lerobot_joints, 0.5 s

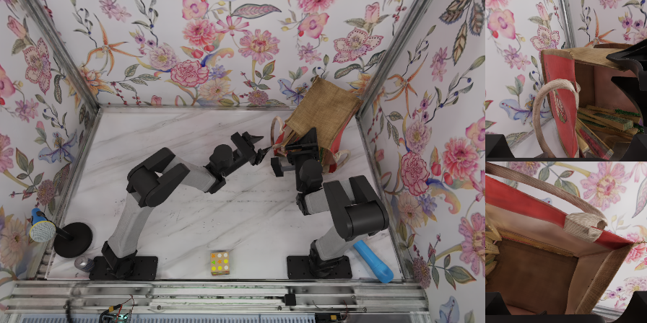R joints 13 89 17 75 15 -109, 385 -304 192, 100 -4 6, -4 31 95, 46. L joints -47 128 67 68 6 11, 399 -144 120, 59 -80 12, -78 -60 -21, 45. Camera -198 -43 932, 54 -2 -84, -1 -100 2
{"right_j1.pos": 12.7, "right_j2.pos": 89.3, "right_j3.pos": 17.2, "right_j4.pos": 75.5, "right_j5.pos": 14.9, "right_j6.pos": -108.8, "right_grip.pos": 62, "left_j1.pos": -47.2, "left_j2.pos": 128.3, "left_j3.pos": 66.6, "left_j4.pos": 68.4, "left_j5.pos": 6.5, "left_j6.pos": 11.2, "left_grip.pos": 60}

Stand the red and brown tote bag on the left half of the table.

{"right_j1.pos": 22.0, "right_j2.pos": 78.6, "right_j3.pos": 9.5, "right_j4.pos": 71.7, "right_j5.pos": 29.8, "right_j6.pos": -98.1, "right_grip.pos": 62, "left_j1.pos": -47.2, "left_j2.pos": 128.3, "left_j3.pos": 66.6, "left_j4.pos": 68.4, "left_j5.pos": 6.5, "left_j6.pos": 11.2, "left_grip.pos": 62}
